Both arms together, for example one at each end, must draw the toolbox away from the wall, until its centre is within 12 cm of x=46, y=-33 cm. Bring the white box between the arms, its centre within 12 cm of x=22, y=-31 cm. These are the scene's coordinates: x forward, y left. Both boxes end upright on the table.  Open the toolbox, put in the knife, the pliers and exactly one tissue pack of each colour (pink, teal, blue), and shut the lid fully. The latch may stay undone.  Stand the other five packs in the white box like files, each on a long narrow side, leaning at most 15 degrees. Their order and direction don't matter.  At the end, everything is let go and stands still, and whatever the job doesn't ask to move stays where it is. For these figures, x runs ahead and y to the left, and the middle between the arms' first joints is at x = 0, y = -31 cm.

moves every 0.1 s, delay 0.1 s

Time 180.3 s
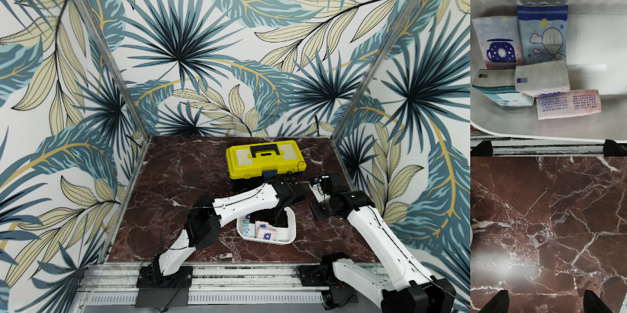C551 R591685329512594532596481520060 L533692326493600499599506490088

R523493494491515515500 L497512491497499507500
R523491501497513509500 L494508492497499506500
R514492505501507505500 L495507493498499505500
R506492506502502502500 L496507494498500505500
R500493505503499501500 L496507494498500505500
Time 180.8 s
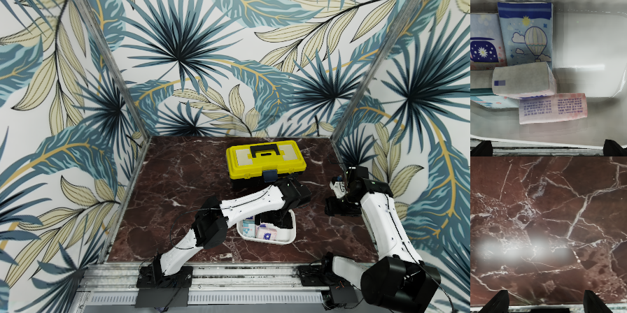C551 R600684326503599517600498496060 L535694325492600497599508492088

R500492506503498501500 L496507494498500505500
R500493506504498501500 L496507495499500504500
R500493506504498501500 L497505495499500503500
R500494505503498501500 L498502498
R500495504 L498502499
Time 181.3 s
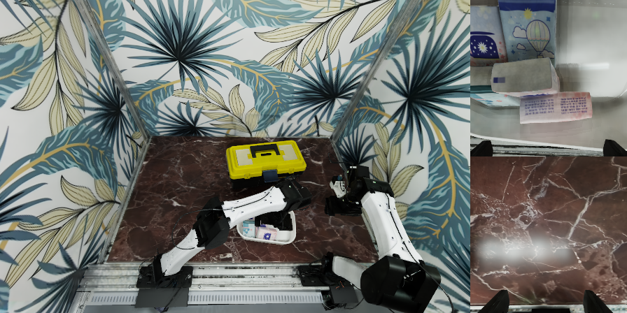C551 R600683327502598518600499498060 L534695323489599496599511492088

R501497502 L499502500
hold
hold
hold
hold
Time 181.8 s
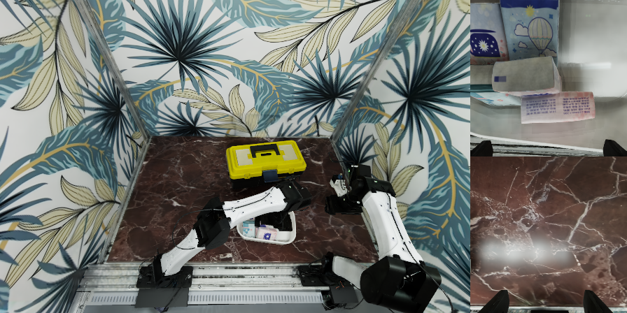C551 R600682328501598519600499499060 L534696323488599496599512492088

hold
L509512506506503496500
L519523511512506493500
L516529507510506494500
L514523504508505493500
L507514503505503495500
L500508503503502497500
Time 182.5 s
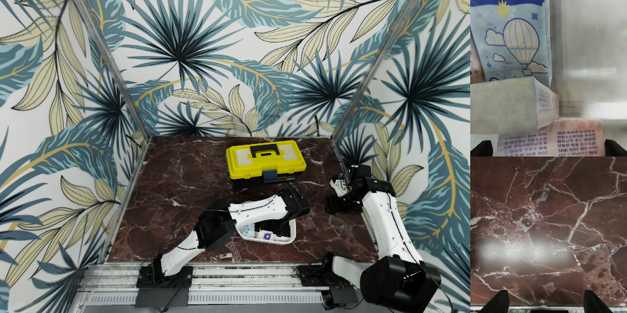C551 R600682328501598519600499499060 L535707322486599500598514489088

L502498505503502497500
L503493505504502496500
L504490506504502496500
L504490506504502496500
L504489506504502496500
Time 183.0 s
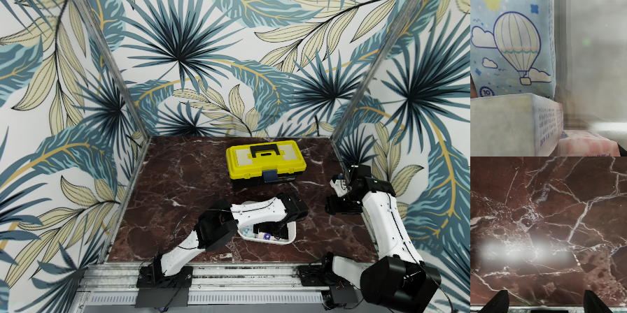C551 R600682328501598519600499499060 L534711322485599500598515488088

L504490505503502496500
L504489505503502496500
L503490504502501496500
L502493502502500497500
L501497501
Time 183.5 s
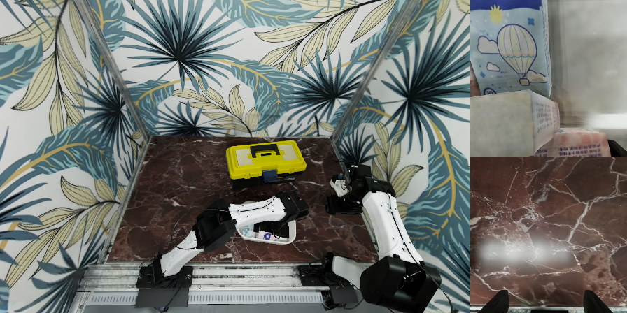C551 R600682328501598519600499499060 L535708323488599503598512487088

hold
L500502500
L500502499
L499502499
L500502499
L500502499
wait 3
L500501500499500501465
L500502500499500501465
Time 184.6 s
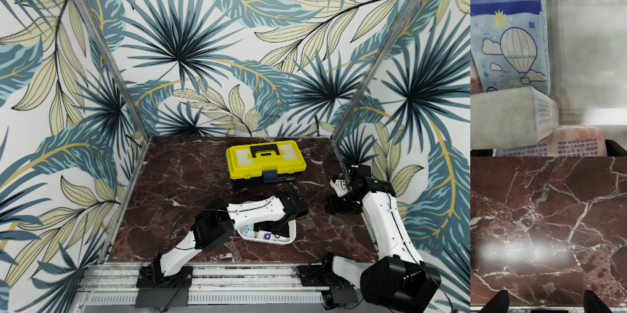C551 R600682328501598519600499499060 L535708323489599504599511487080

L500502499499500501482
L500502499499500501488
L500502499499500501488
L500502499499500501488
L499503499
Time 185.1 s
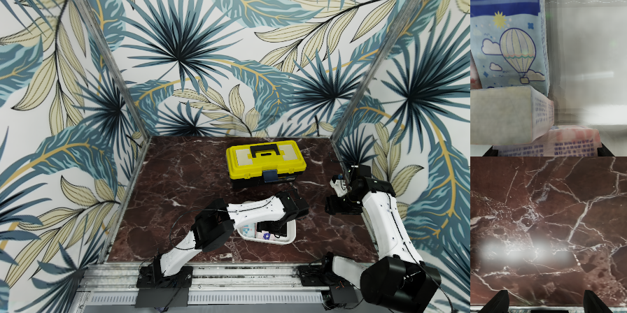C551 R600682328501598519600499499060 L535707324490599504599511487066

L498503499
L498502499
hold
hold
L492489498499500504490
L485477497498501507490
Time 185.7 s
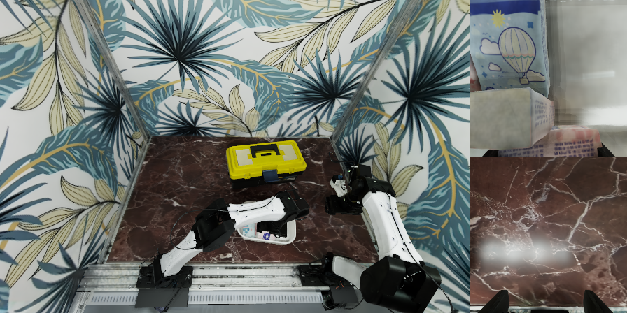C551 R600682328501598519600499499060 L535708323488599503598512487066

L494463502499503503490
L503456508501504498490
L514460511504515492490
L519468510507526488490
L524480510510538485490
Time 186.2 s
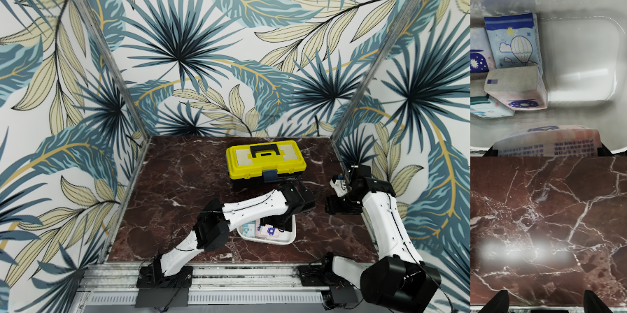C551 R600682328501598519600499499060 L539694325494600506597507477066

L534480513514545479490
L537475512515549474490
L541469510516550471490
L540469508516550471490
L541470507516550470490
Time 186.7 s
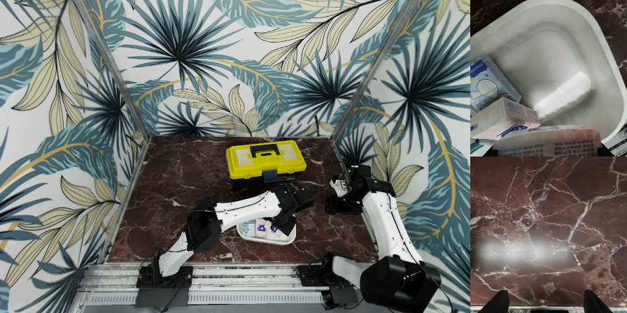C551 R600682328501598519600499499060 L547693326514598510576496435066

L540475506515550471490
L539477506515550471490
L536478508515549471490
L533478507515548471490
L528478506513542473490
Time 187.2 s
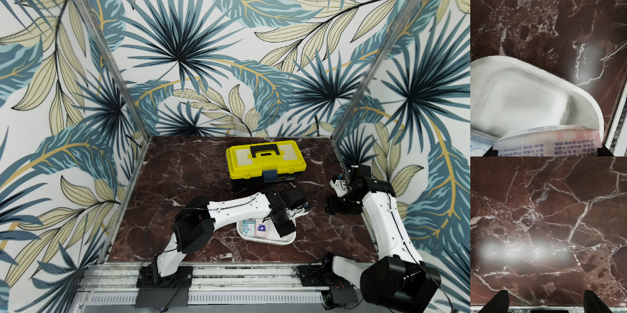C551 R600682328501598519600499499060 L557694324540592502526491404066

L525477506511536476490
L519477507509525481490
L514480509507515485490
L511483507505508489490
L510484505504505490490
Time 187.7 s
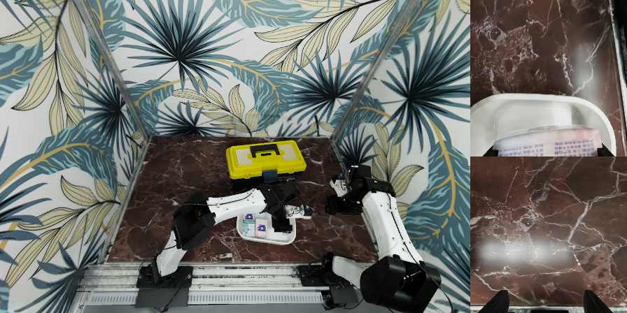C551 R600682328501598519600499499060 L561693324551586492493495400066

L510485504503504491490
L510485504503503491490
L509485505503502491490
L509485505503502491490
L508486505503502492490
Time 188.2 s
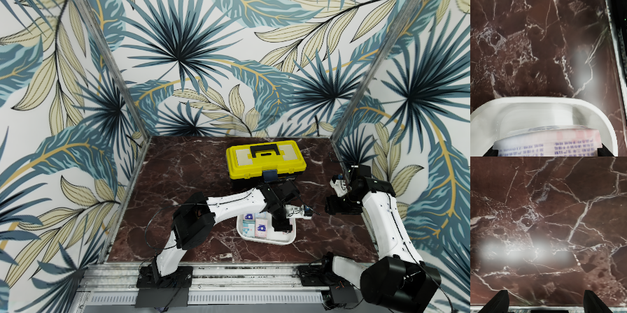C551 R600682328501598519600499499060 L562693324553585491490496401066

L506486503502501494490
L505486502502501495490
L503489501501500497490
L501493500
hold
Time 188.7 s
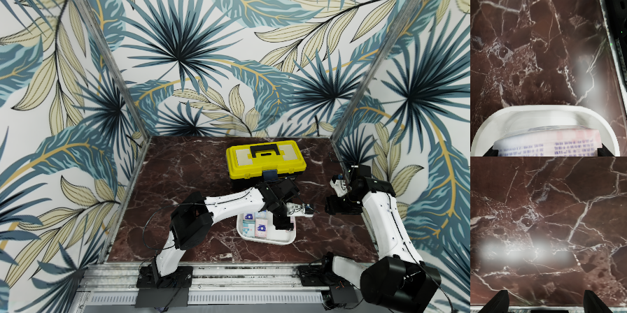C551 R600682328501598519600499499060 L564689325558581492488499401066

hold
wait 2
L502511505498503496490
L505520510496506491490
L504534509497505492490
L504545506498503495490
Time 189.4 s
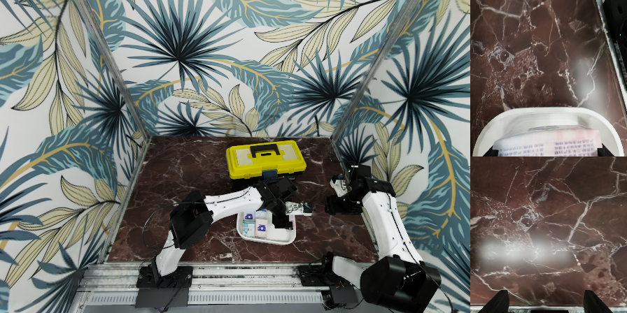C551 R600682328501598519600499499060 L563690327561578490487497401066

L505547498498503499490
L504548496498503501490
L501542494497502503490
L499536493497502504490
L499528494498502503490
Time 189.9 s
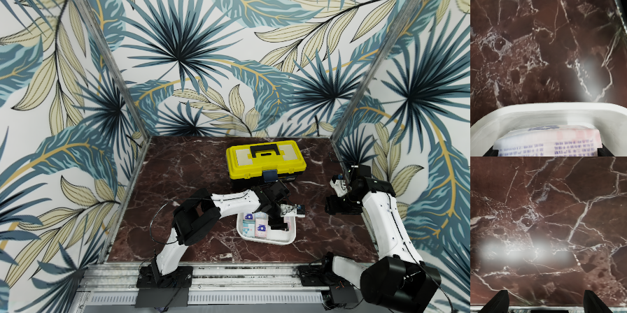C551 R600682328501598519600499499060 L563701328563577488486496401066

L499523495498502503490
L499522494498502503523
L499521494498502503523
L499521494498502503516
L498521494498501504500
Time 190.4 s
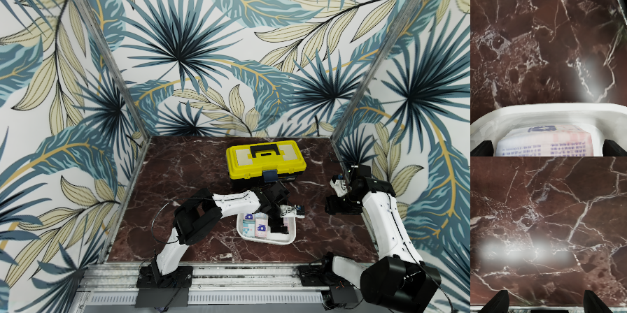C551 R600682328501598519600499499060 L563703328563576488486496401087

L497520494498501504500
L498513495498501503500
L494493494498501504500
L488476493497501505500
R487501500503507501500 L490454496500503501500
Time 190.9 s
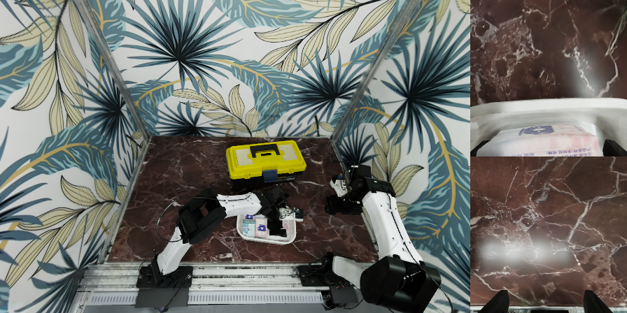C551 R600682328501598519600499499060 L562708326559579485485492401087

R473503500505513503500 L496431501505505494500
R450505500508515505500 L483423508514510483500
R435506501509517507500 L467424513522515475500
R424507501511516509500 L438445510523517476500
R421506503511517510500 L425462511523517479500
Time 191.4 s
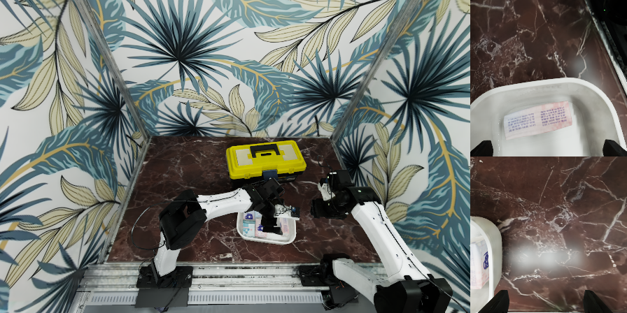C551 R582685325497597525600504495060 L552691324565574485474504404087

R419505503512516511500 L423469508522518480500
R417503505512515512500 L426468505523519479500
R416505502511512512500 L434469504520516480500
R416506501511509511500 L440473502518513483500
R428511499509504510500 L456480505512507489500
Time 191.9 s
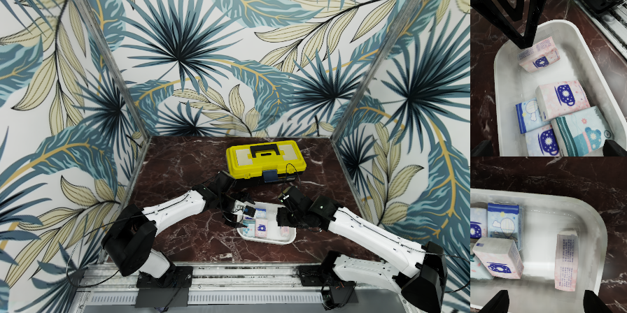C551 R548689320488594533599514496060 L519683328578562491465532412087

R438514499507501509500 L467487507508501494500
R465515502505502505500 L483491503504500496500
R488518502503503500500 L491493498
R499513503502503499500 L496492495
R500507503502502499500 L497491496
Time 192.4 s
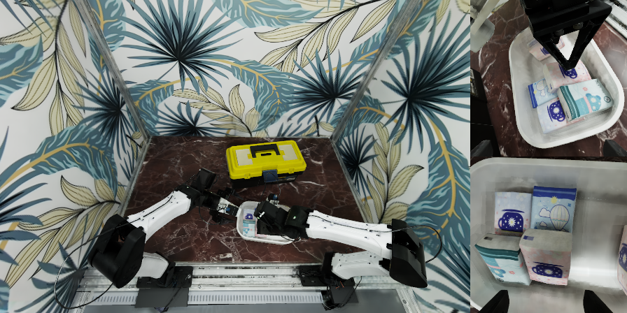C551 R532697317484592535598518498060 L509681331582557495466542416087

R497502504503501500500 L497491497
R497501504503501500500 L497491497
R498502504 L497493498
R498502504 L498496498
R499502503 L499499499
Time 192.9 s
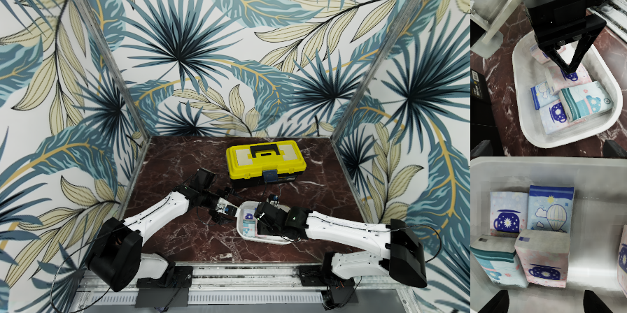C551 R532698317484592536598518498060 L509679330583556495466543416087

R499501502
hold
hold
hold
hold
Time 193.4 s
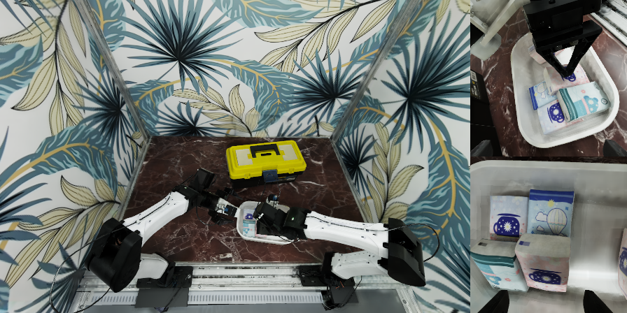C551 R532698318485592537598517497060 L508679330583556495466542416087

R498506501500505496495
R497512502500510491495
R491521505500509494500
R485522509502507500500
R489519510503504503500
R493518509502501502500
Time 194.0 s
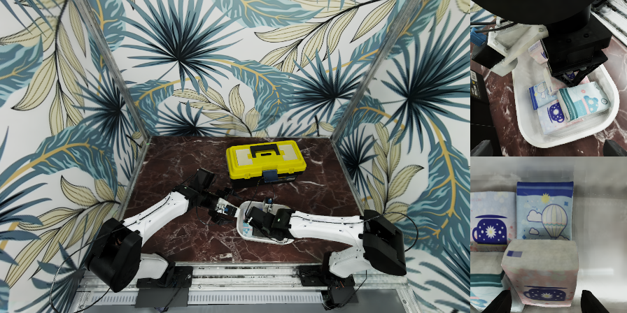C551 R529706319495593538599509490056 L508679330583556495466542416087

R501517505500500499500
R505516503498501498500
R505511501
R503505502
R502502501
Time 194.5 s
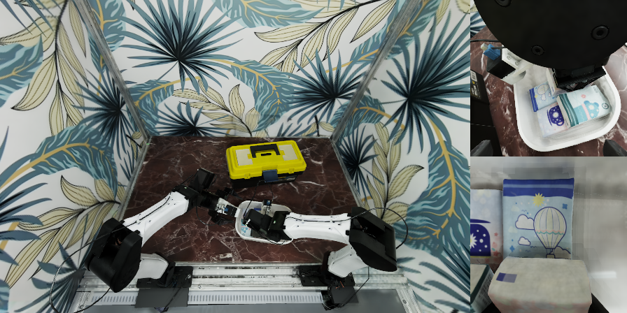C551 R529712320496592539599509489056 L508679330583556495466542416087

R502502500
R502502500
R503502500
R502502500
R502502499
R501502498
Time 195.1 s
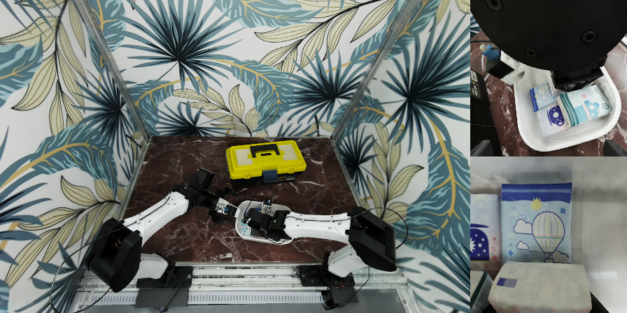C551 R529712321496592538599509489056 L508679330583556495466542416087

R501501498
hold
hold
R500500500500500499477
R500500500500500499477
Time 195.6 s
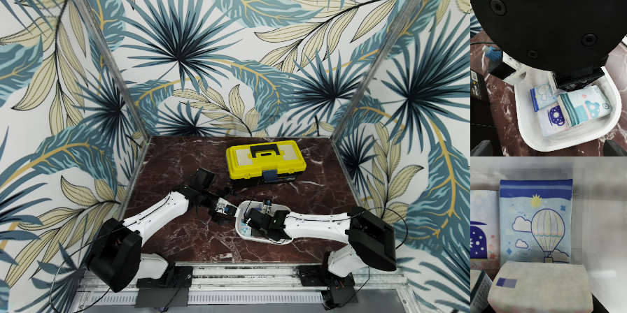C551 R530712320496593538599509489051 L508678330583556495466542416087

R503500499500500498487
R505499498499500497490
R509489496498500496490
R512479494498500494490
R510464495498499495490
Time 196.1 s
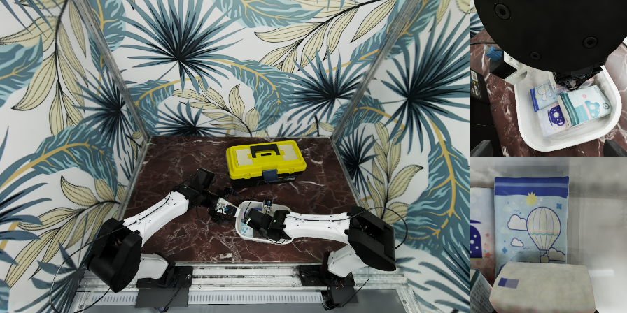C551 R531712320498593536599506489043 L508678330583556495466542416087

R505452496498498498490
R491445500499495508490
R483446500499492515490
R478450503499484531490 L512494504499497499500
R472453506500477545490 L524488509497494497500
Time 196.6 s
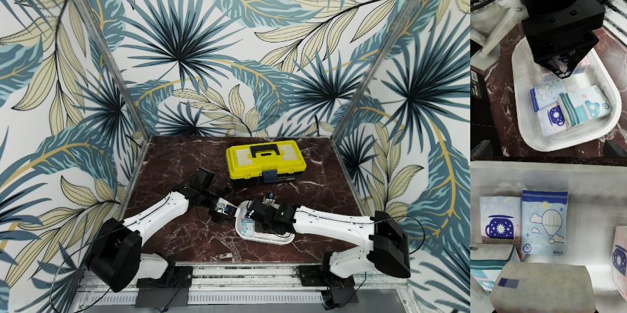C551 R530697319491594534599512494043 L509678330583556495467542416087

R482458507502475551490 L543479508496494495500
R488462505503474551490 L557476505495495494500
R493470504503478544490 L557488501497497495500
R496474504503482538490 L550501500499498497500
R498482505503489527490 L533513496498500500500
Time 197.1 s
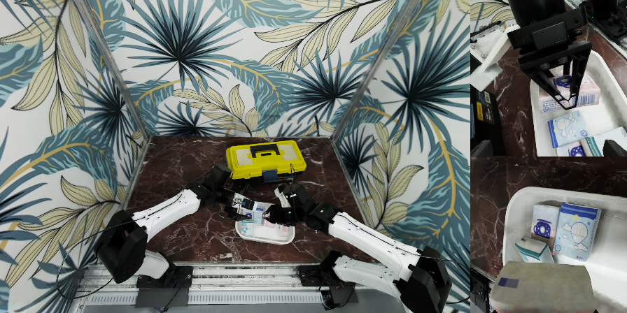C551 R535688324443577527581559504043 L526671331586550494471541414087

R502488508503496518490 L522516493498501502500
R498486506504497511490 L512509496
R494485504505497508490 L507504499
R491484502506496507490 L505503501
R492485503506497506490 L504503501
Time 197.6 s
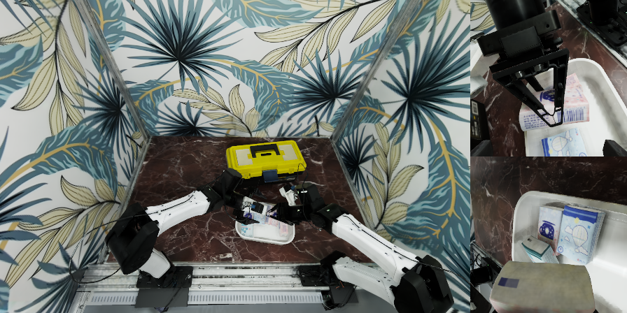C551 R538688325432569523572570503043 L532674329586550492469538413087

R493486503506497506490 L504503501
R493486503506497506490 L503503500
R494488503505498505490 L503503500
R496492502503499503490 L502502500
R498496501
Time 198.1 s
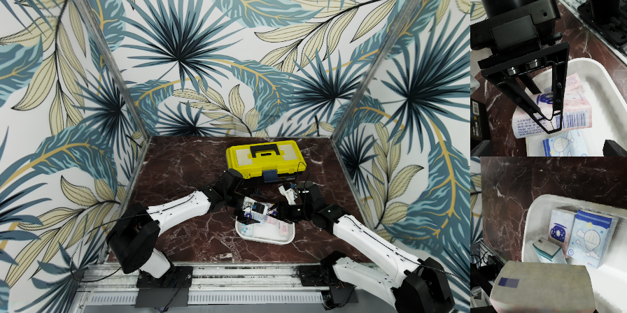C551 R536686326428565525569572508043 L533675329586551492469539413087

hold
hold
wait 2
L511503505497493498500
L523505511493486495500
L524512503491488497500
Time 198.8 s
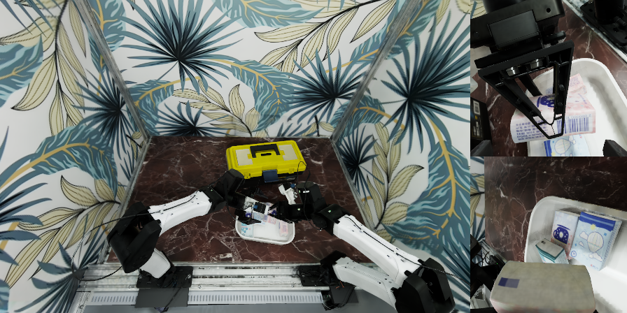C551 R536685326428564525568573509043 L535675330586550494472539412087

L518519494491492500500
L508515493494496500500
R496495502502499502490 L505510494497498500500
R495492504503498504490 L503507495
R494492504503498504490 L503506495
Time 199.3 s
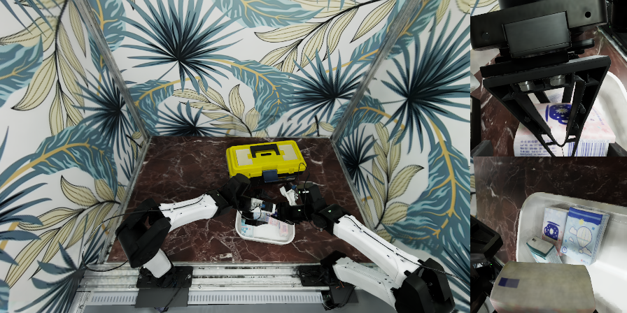C551 R538687325431568525571570505043 L539678330587550498480532407087

R494492503503498504490 L503506495
R494492503503498504490 L503506494
R498497500 L501505497
R504505497497501497490 L496503502
R506508497496502496490 L496502503
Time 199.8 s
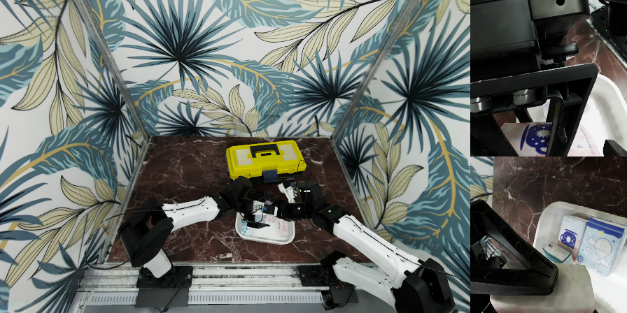C551 R535683327425561526565575512043 L541679328587549497479532407088

R506508497496502495490 L496502502
R505508497497502496490 L498501500
R505506499498502496490 L498501500
R503505500499502497490 L498501500
R502503500 L498500500
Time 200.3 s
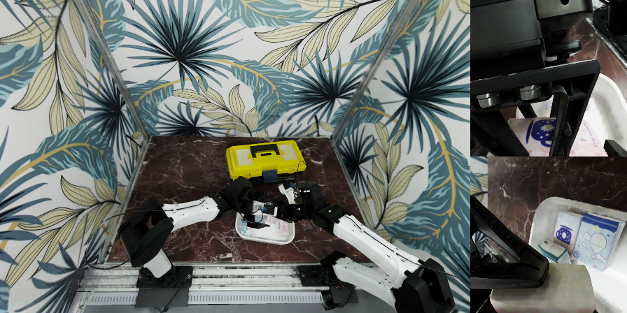C551 R536684326427563525567574509043 L541680328587549497479532407088

L498500500
hold
hold
hold
hold
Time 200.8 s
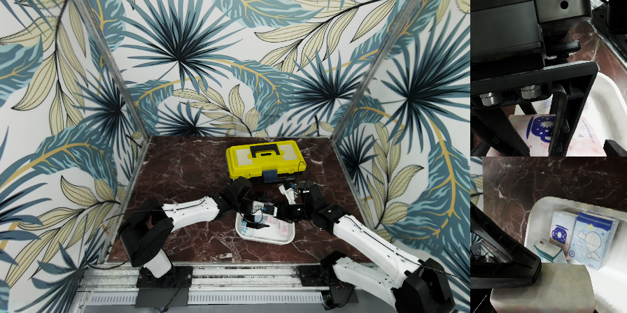C551 R536685326428565526568572508042 L541680328587550497479531407088

hold
L500498500500500499463
L500498500500500499463
L500498500500501499480
L501498499500501500488
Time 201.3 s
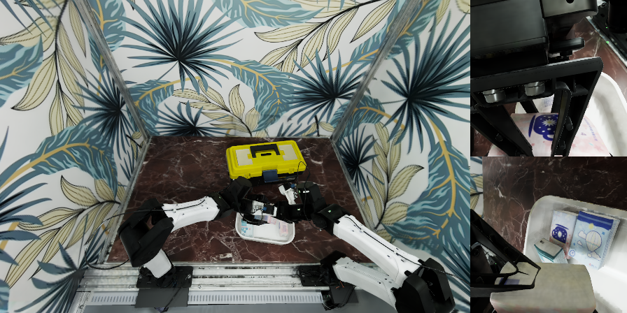C551 R536685326428565525568573508042 L541680328587550497479531407064

L501498499500501500488
L501498499500501500488
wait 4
R500499501500500501519
R500500501500499500519
R500500500500499500513
L502497501
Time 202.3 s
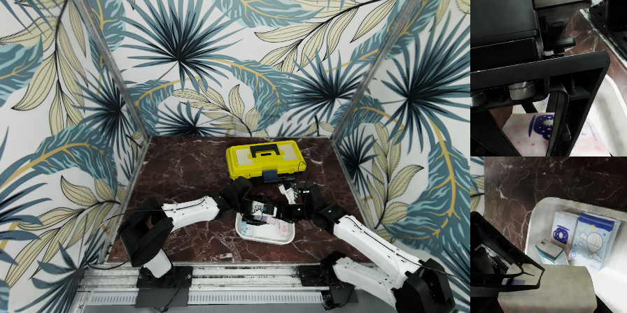C551 R536685326428564526568573508060 L540681328586551496478530407064

L502496502
L502496502
R513500486496496497500 L502496502
R527499473492494493500 L502496502
R550497471491495483500 L502496502
